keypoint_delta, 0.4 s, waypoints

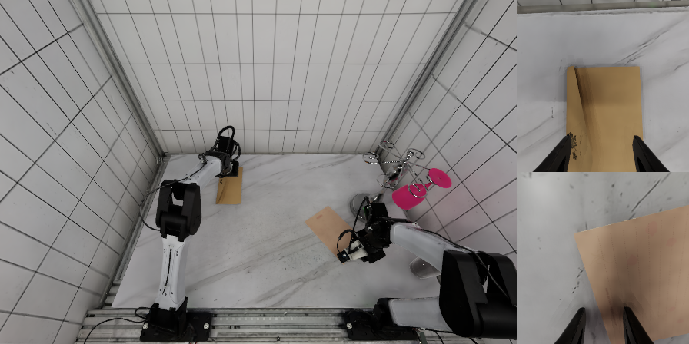R 367 785 276, -4 100 9, -38 -9 92, 33. L -137 728 617, 0 86 51, 100 1 -1, 54. Camera 800, 0 76 65, 100 0 0

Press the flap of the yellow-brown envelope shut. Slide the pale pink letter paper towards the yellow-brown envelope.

R500504498498499501502501492 L494502497506500498497502497
